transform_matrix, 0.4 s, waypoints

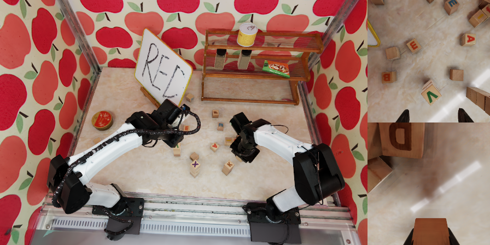R 218 -190 52, 0 0 -100, -64 -77 0, 30. L 244 85 189, 36 -30 -89, -64 -77 0, 48. Camera -149 27 955, 50 3 -86, 5 -100 -1
right matrix: 0.768 -0.640 0.004 0.218 -0.640 -0.768 -0.004 -0.190 0.006 0.001 -1.000 0.052; gripper: 0.030
left matrix: 0.679 -0.641 0.357 0.244 -0.569 -0.768 -0.296 0.085 0.464 -0.002 -0.886 0.189; gripper: 0.048

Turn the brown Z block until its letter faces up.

right matrix: 0.764 -0.467 0.446 0.276 -0.400 -0.884 -0.241 -0.268 0.507 0.005 -0.862 0.074; gripper: 0.017
left matrix: 0.680 -0.641 0.357 0.244 -0.569 -0.768 -0.295 0.085 0.463 -0.002 -0.886 0.189; gripper: 0.047
